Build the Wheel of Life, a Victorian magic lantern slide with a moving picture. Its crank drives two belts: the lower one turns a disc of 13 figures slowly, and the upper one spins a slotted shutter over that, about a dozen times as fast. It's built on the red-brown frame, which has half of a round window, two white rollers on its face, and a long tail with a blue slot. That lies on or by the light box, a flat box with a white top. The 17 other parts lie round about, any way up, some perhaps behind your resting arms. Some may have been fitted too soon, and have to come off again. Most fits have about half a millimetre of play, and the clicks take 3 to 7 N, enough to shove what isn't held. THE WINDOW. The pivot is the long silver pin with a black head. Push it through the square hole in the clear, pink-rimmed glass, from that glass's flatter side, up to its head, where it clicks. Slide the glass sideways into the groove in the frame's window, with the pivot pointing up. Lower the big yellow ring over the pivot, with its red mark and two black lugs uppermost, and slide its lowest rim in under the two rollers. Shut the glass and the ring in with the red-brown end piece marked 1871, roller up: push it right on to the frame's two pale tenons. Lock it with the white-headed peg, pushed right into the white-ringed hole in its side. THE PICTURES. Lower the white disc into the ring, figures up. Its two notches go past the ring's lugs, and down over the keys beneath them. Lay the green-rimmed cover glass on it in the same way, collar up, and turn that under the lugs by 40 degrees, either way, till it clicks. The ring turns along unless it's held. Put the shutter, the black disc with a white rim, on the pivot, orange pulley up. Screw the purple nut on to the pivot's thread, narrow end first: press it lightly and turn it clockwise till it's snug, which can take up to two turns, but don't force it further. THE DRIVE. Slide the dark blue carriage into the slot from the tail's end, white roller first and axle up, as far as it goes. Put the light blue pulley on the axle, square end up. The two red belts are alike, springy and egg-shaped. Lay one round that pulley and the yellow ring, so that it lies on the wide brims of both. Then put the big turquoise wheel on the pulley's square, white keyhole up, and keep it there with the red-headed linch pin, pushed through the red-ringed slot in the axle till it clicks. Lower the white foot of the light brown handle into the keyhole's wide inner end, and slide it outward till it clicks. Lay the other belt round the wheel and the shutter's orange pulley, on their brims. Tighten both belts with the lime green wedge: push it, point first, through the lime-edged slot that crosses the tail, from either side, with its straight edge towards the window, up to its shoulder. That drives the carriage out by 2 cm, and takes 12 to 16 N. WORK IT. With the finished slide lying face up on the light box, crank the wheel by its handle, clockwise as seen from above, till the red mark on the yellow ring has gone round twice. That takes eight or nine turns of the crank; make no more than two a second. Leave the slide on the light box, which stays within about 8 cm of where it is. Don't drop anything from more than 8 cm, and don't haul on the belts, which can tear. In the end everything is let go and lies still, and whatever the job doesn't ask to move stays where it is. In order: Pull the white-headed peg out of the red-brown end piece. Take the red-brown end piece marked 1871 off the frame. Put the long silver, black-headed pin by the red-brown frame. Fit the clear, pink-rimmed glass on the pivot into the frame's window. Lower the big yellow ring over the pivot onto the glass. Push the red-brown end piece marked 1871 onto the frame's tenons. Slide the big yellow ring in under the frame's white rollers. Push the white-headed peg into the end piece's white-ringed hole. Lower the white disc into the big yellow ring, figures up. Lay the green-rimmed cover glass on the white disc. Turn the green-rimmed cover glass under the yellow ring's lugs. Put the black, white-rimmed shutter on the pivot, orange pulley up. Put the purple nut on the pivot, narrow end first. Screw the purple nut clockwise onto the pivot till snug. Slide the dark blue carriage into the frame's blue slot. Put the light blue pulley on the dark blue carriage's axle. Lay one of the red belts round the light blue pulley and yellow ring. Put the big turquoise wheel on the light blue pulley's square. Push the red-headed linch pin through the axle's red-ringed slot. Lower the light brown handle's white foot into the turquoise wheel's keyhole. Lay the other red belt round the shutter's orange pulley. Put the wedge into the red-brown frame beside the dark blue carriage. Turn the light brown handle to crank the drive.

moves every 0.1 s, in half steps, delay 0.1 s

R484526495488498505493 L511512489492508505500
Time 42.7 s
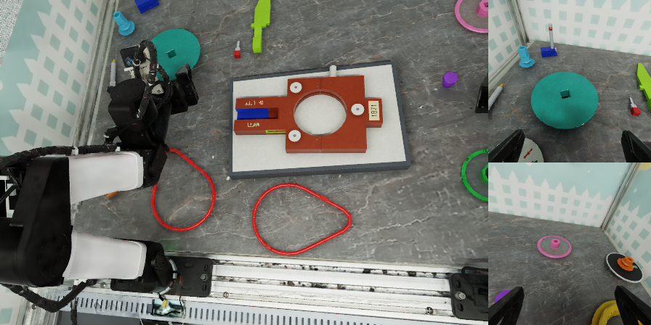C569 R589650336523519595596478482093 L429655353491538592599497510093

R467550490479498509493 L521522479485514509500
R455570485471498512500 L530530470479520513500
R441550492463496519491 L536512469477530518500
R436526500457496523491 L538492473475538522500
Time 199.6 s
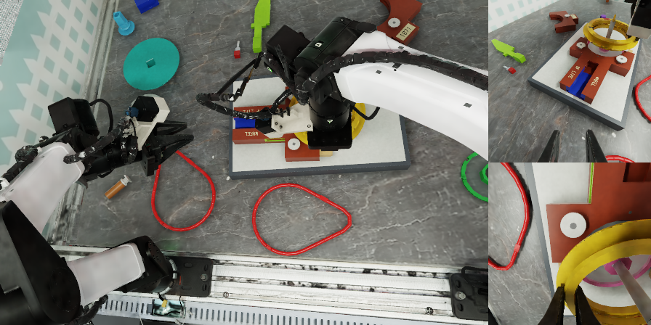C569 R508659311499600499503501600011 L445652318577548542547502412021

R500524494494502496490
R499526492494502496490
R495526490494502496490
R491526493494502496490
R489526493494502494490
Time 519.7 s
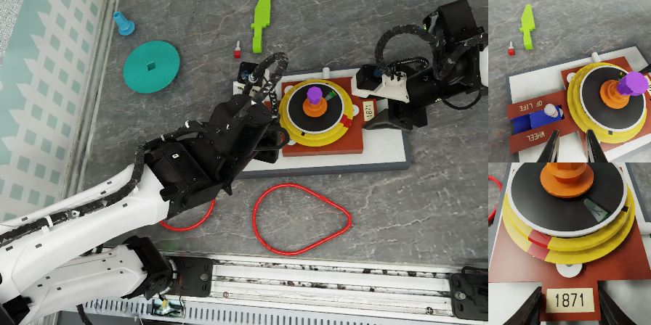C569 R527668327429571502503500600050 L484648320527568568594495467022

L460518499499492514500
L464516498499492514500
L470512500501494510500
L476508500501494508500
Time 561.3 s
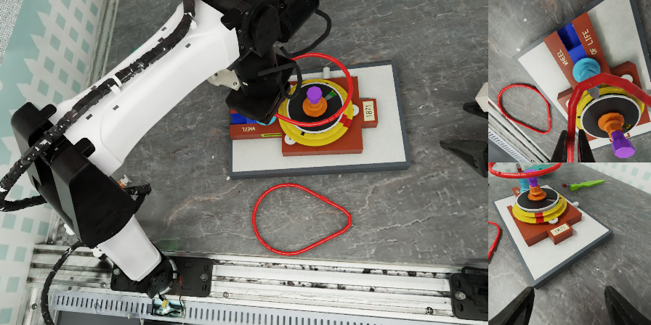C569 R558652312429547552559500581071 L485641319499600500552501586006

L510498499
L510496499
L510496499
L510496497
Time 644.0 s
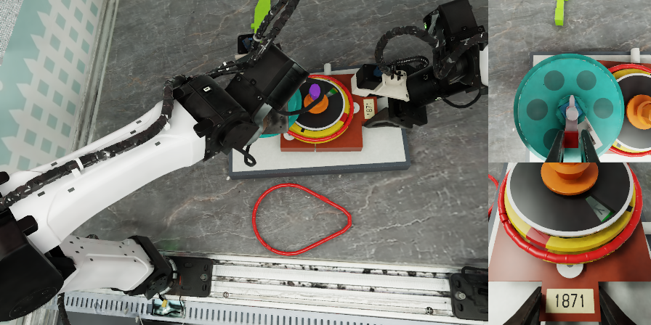C569 R527668328429571504503498600050 L481647324501585553600501497012

R500500496 L497518484490504503490
R500500496 L497516486492504503490
L497516488492502503490
L497516490494502502490
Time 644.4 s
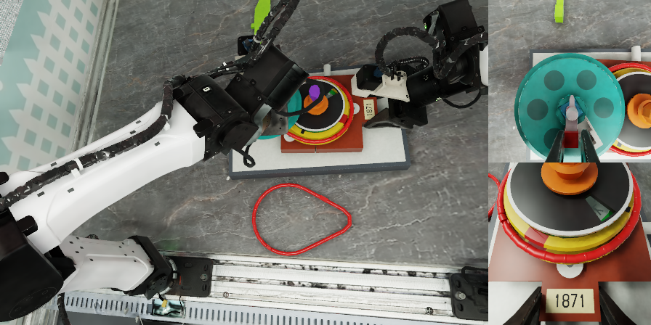C569 R527668327429571503502498600050 L481647324501586551600501497012

L497514490494502502490
L497514492494502502490
L498508494
L500506496
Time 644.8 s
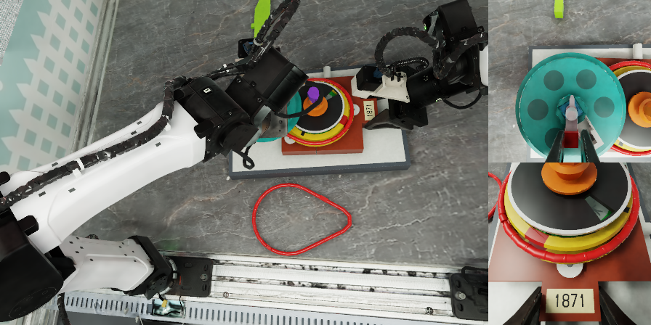C569 R527669327430571502502499600050 L481648323501587550600501496012

L500504498
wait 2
L498508500
L498512498
L500510498
L500510498
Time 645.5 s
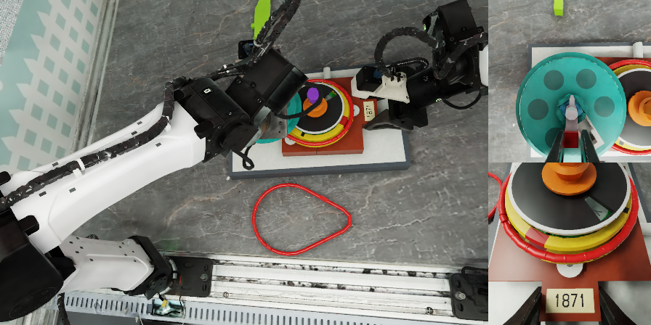C569 R527669327430571502502499600050 L481649322501587549600501496012

L498508500
L498510500
L498510500
L500508498
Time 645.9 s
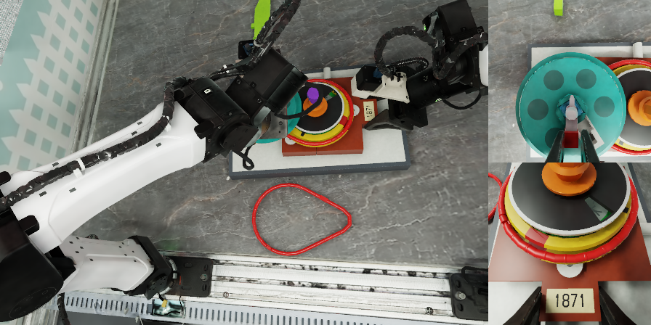C569 R527669327430571502502500600050 L481649323501587550600501496012

L498508498
L498508498
L498508498
L498508498
L498508498
L498508498
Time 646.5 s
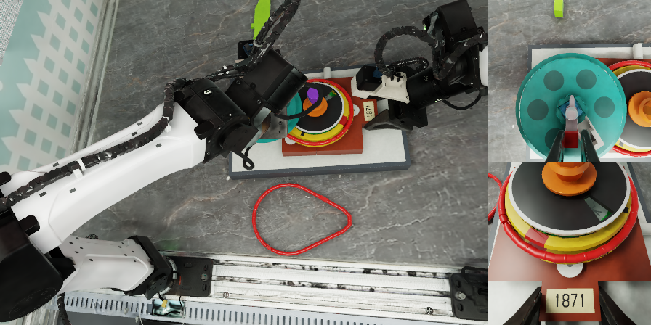C569 R527669327430571502503500600050 L481649323501586550600501496012

L500508496
L500508496
L498508498
L498508498498500502514
L498508496498500502512
L500506496498500502510
L496504496
L494504496
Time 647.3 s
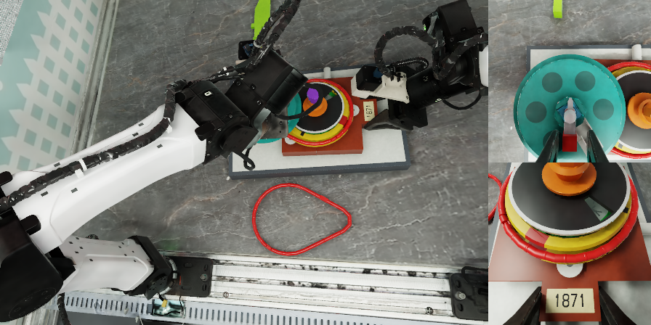C569 R527669327430571502503500600050 L481649323502586551600500496023

L494504496
L495490486
L493476478
L494460474
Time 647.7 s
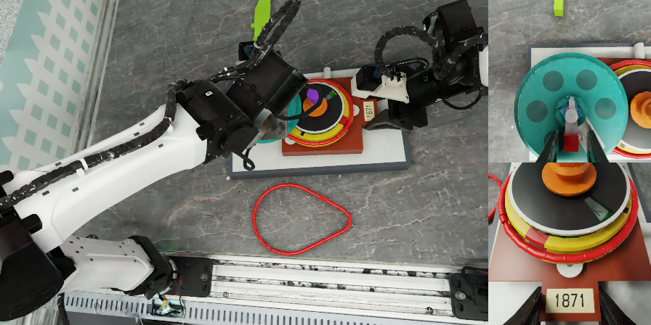C569 R527669327430571502503500600050 L480650322500587549600503496023

L500442474
L503442484504496494500
L499452492506496494500
L494466496504494496500
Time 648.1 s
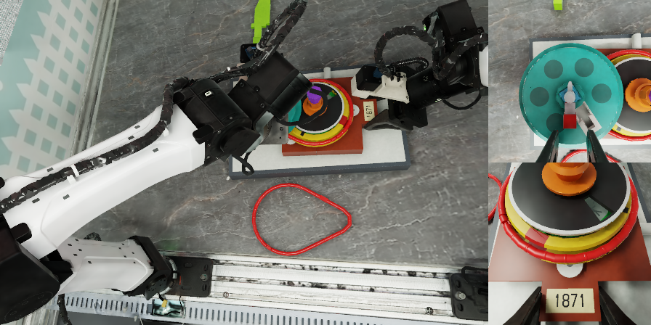C569 R527669327430571502503500600050 L481646319500588548600503495023

L496474498504496496500
L498472500506496496500
L500472502506496496500
L500474504506498496500
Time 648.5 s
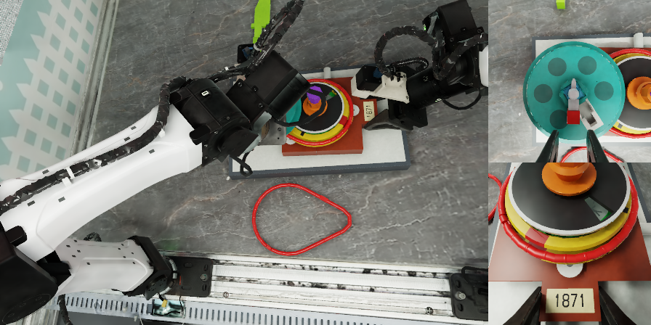C569 R527669327430571502503500600050 L480645318499588547600503496023

L500480504506498496500
L498490502
hold
hold
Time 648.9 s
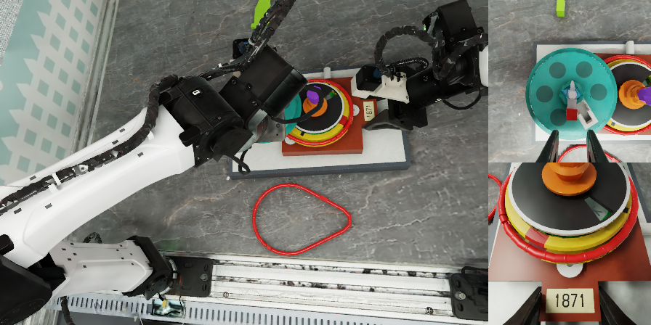C569 R527669327430571502503500600050 L480642319501587549600501497023

hold
hold
L485512517500506500488
L470522532502510500488
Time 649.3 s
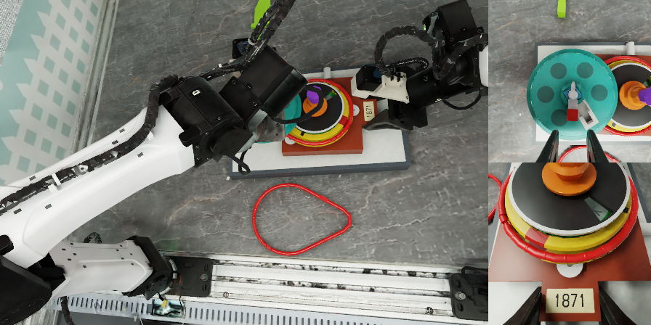C569 R527669327430571502503500600050 L480642319501587550600501497018

L453536539502508500482
L442546534498506500488
L467542518496506498500
L489536509496506496500
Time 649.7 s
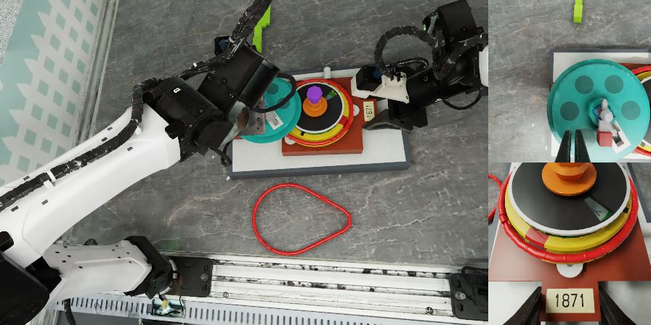C569 R527669327430571502503500600050 L469647325497587550600504500000

L502534500496506494500
L504538494494506496500
L507534483494504496500
L512526477494502496500
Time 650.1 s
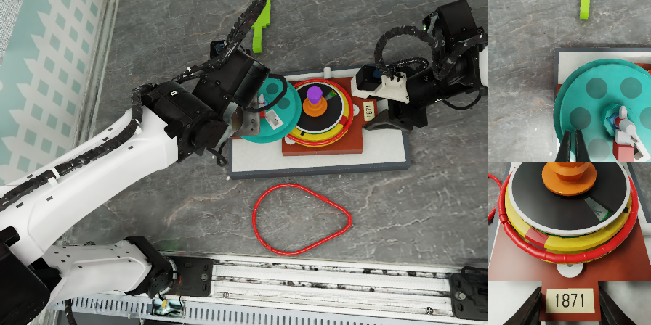C569 R527669327430571502503500600050 L469650324497587550600504499000

L518520475496500496500
L520518473
L518518473
L512516475
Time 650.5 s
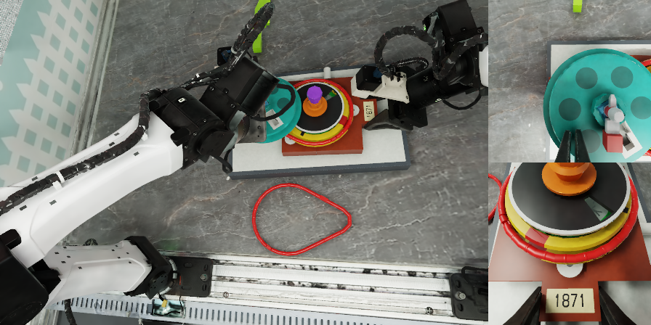C569 R527669327430571502503500600050 L473651321500587550600502498000

L512518477496498502500
L513518479
L511514483494500504500
L511510487494500504500
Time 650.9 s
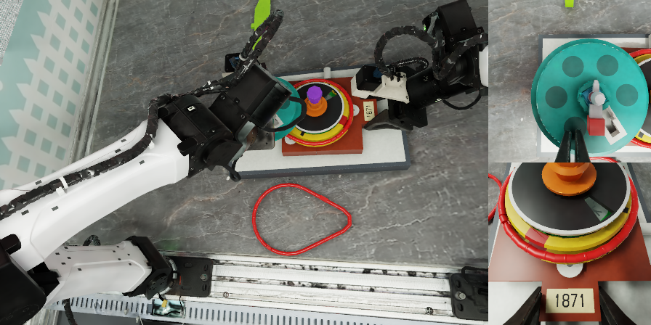C569 R527669327430571502503500600050 L476651318500587550600501497000

L510486497496500502500
L513460507502500500500
L509466507
L502484504
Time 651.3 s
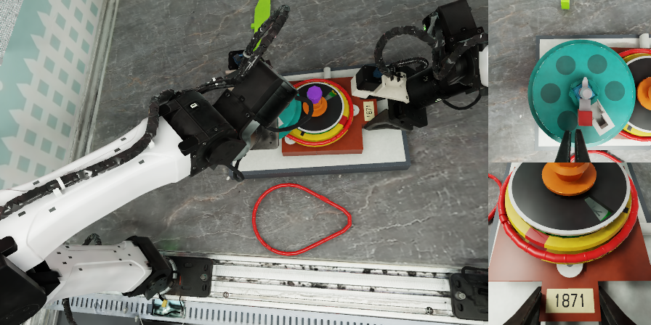C569 R527669327430571502503500600050 L478646319502586551600500497000

L496504496
L496506496
L498506498
L500504500
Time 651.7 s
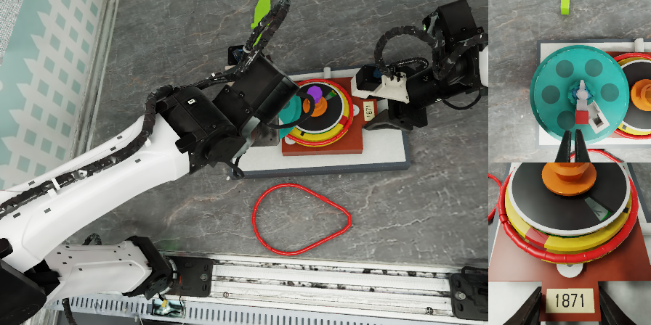C569 R527669327430571502503500600050 L478646318500586550600501497000

hold
hold
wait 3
L496506496494484498517
L491510493490466497517
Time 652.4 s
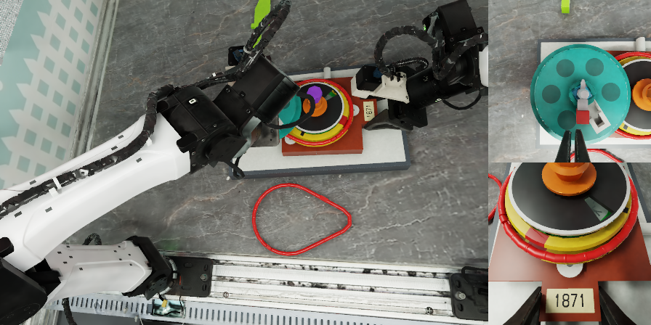C569 R527669327430571502503500600050 L478646318500587549600502498004

L493510490490458497529
L495510490490456497517
L495510490490458499526
L493508492490458499517
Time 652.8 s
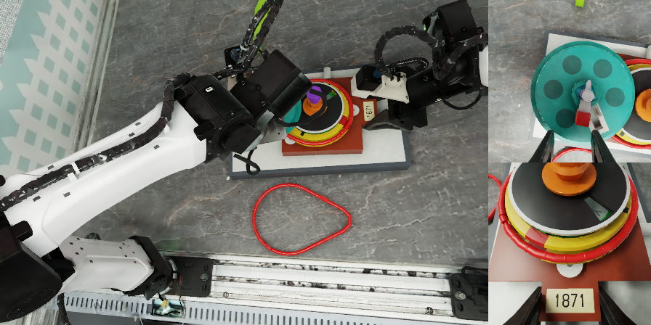C569 R527669327430571502503500600050 L479647318492589544598500518040

L493512492488460499517
L491514491488460499509
L491518489488460499505
L489522487486460499500
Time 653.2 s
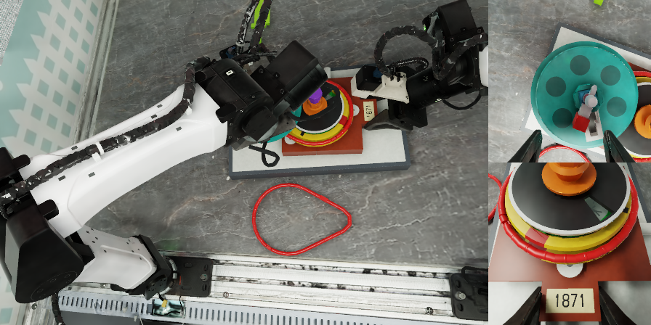C569 R527669327430571502503500600050 L479648319486591539593499536057

L489518487488470501500
L489514487490480501500
L489510485492490501500
L491508487492494501500
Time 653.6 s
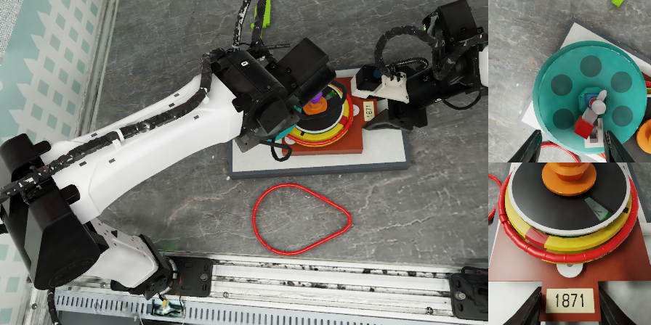C569 R527669327430571502503500600050 L479649319481592536588500547057

L491508489492496501500
L491508489492498501500
L495508490492500501500
L497506490
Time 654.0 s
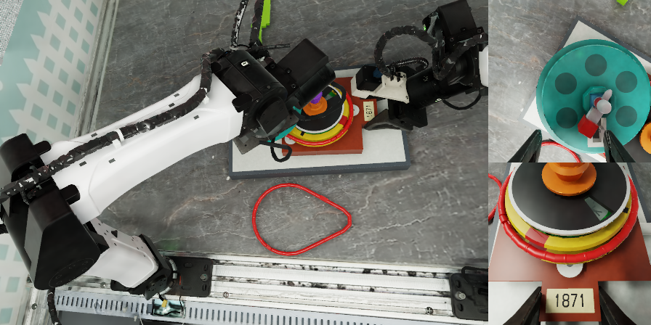C569 R527669327430571502503500600050 L479649318481592534588500548057

L498504494
L498504496
hold
hold
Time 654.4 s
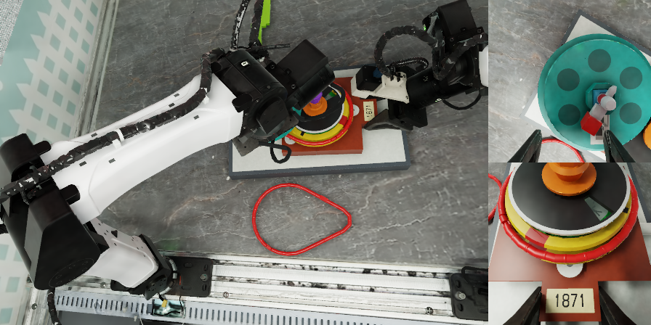C569 R527669327430571502503500600050 L479650317481593532588501548057

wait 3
L498504500
L498508502502500500500
L498512502
L498516502
L498516502
L498514502502498500500
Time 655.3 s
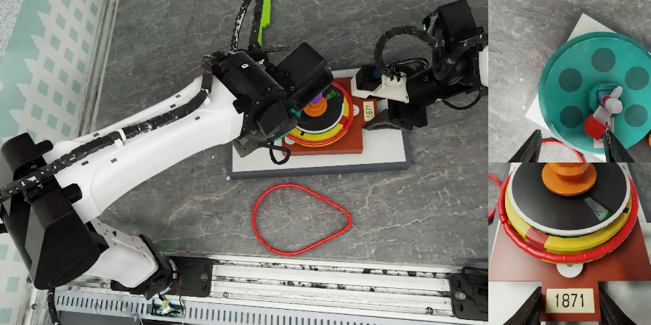C569 R527669327430571502503500600050 L478652317481593532588502548057

L498510500502494500500
L498508498502490500500
L500508496500482502500
L502508496500478502500
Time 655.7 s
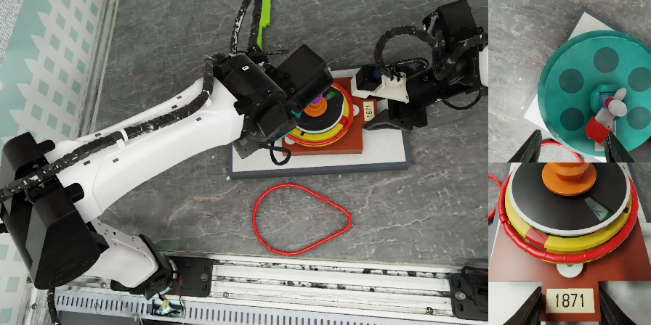C569 R527669327430571502503500600050 L478652317481593532586501551057

L506506496500472502500
L506506498500470504500
L510506499500468504500
L512506501500468504500
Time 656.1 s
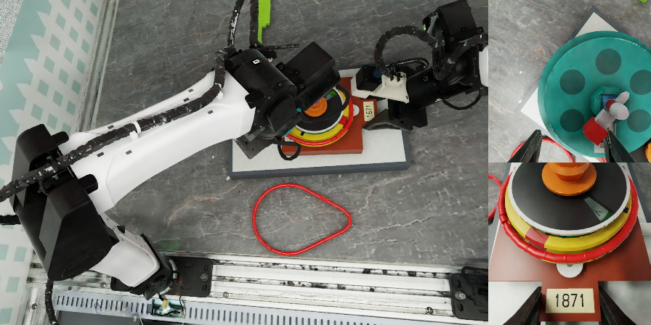C569 R527669327430571502503500600050 L480652317477593529579501562057

L512506503500468502500
L510506503500468502500
L506500502500476502500
L510490501502478500500
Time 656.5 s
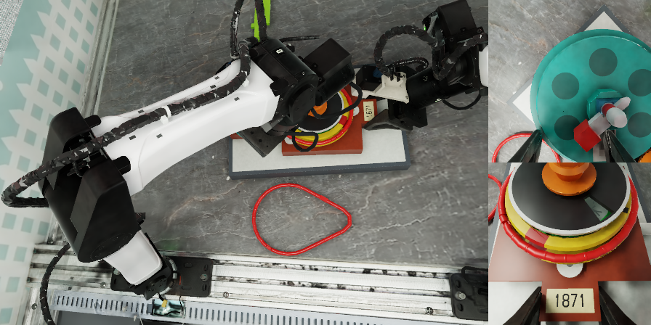C569 R527669327430571502503500600050 L482654318472593525569502572057

L512490503502476498500
L510492501502480498500
L510496501500478500500
L510496503500474500500
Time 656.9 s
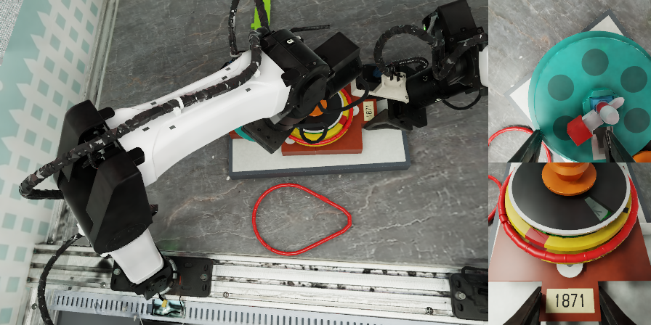C569 R527669327430571502503500600050 L483653319470593523562501578057

L510496503500480500500
L506496500502486498500
L506496498502494498500
L506496498
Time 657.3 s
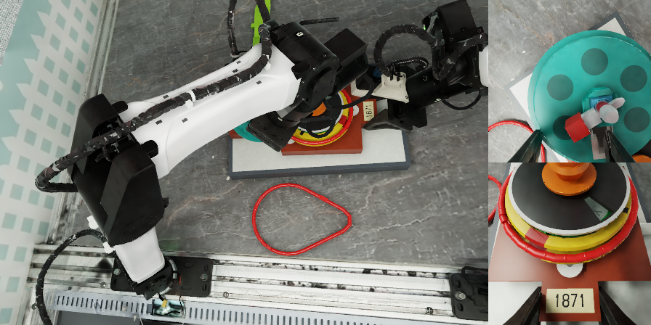C569 R527669327430571502504500600050 L484654319468592520556502583057

L504496500
L504496500
L504496500
L504496498
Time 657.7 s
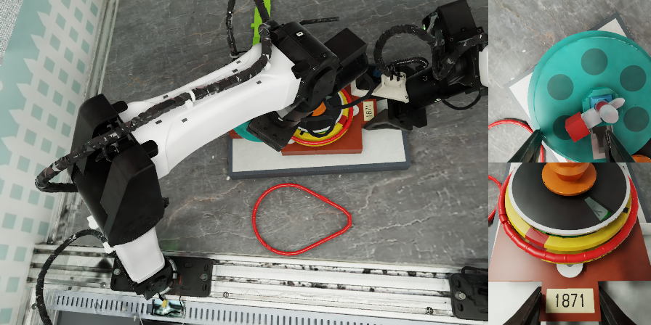C569 R527669327430571502504500600050 L484653319468593520556501583057

hold
hold
hold
hold
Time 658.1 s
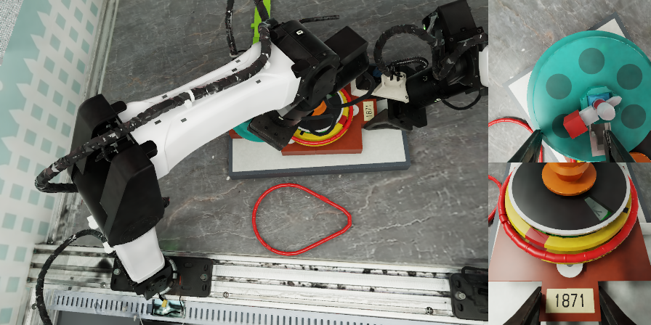C569 R527669327430571502504500600050 L484653319468593520555500583057

hold
hold
L495472492494506504500
L493444482491512509500
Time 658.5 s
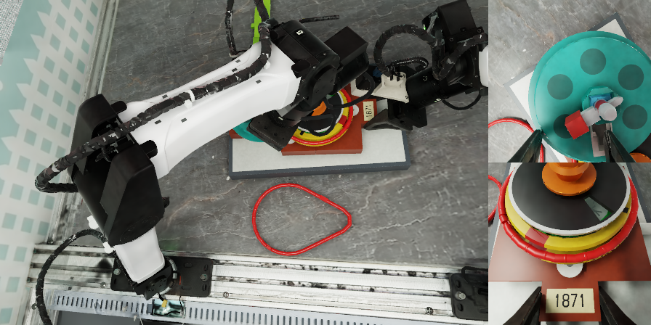C569 R527669327430571502504500600050 L484652319468593520555501583057

L495442480488528507500
L494456474486544507500
L486482469485552509500
L484488469486554505500
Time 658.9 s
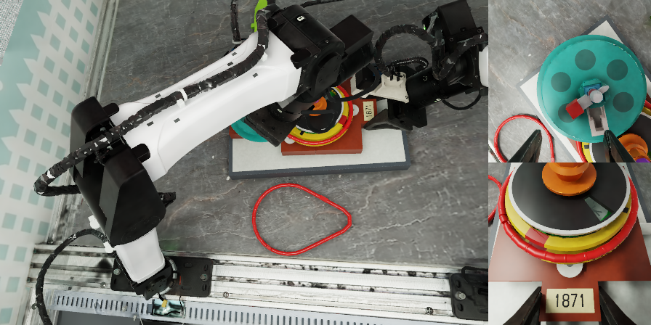C569 R527669327430571502504500600050 L485647318467593519566508575057

L476492468486556505500
L478494471486556503500
L478498475486556503495
L478500475486556503495
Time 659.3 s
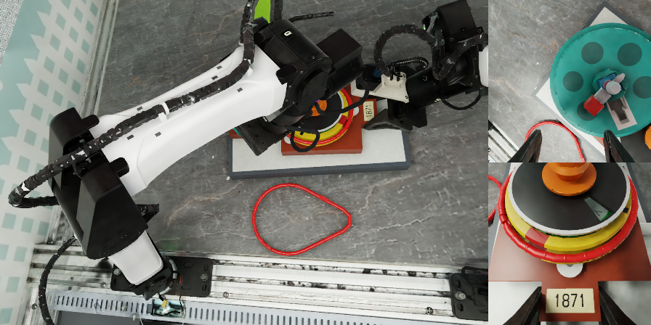C569 R527669327430571502504500600050 L480647313468593518581517556056

L474502476486556503500
L472502478486554503500
L471502480488554503500
L467502484488554503500
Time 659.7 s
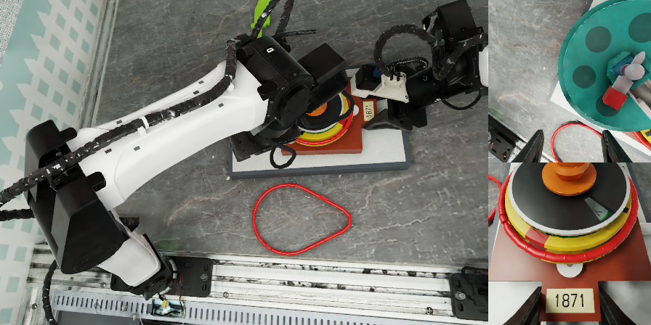C569 R527669327430571502504500600050 L476649309468593517591525533053

L463504484486556503500
L461504487486556503500
L459506487486554503494
L457508487484554503494
